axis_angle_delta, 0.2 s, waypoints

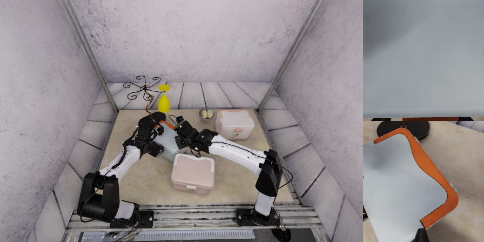R 343 63 220, 63 27 -72, 40 -92 0, 0. L 337 200 126, 46 -30 -83, -55 -83 -1, 63. Camera -121 75 900, 65 -2 -76, -2 -100 1

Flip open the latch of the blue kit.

right position: 0.0 0.0 0.0; rotation: 0.50 0.61 0.61 0.1
left position: -0.3 -0.3 -0.5; rotation: -0.51 0.61 0.60 0.8; gripper: 5.8
